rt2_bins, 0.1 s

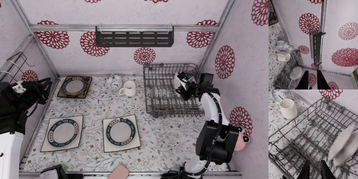R 439 -323 214, 64 43 -63, 63 -76 12, 22. L 329 318 409, 95 -26 -19, 19 -3 98, 17. Camera -112 -56 896, 63 0 -78, 0 -100 0

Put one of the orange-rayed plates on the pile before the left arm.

0 138 121 128 134 136 113 194 128 128 128 128 128 128 206
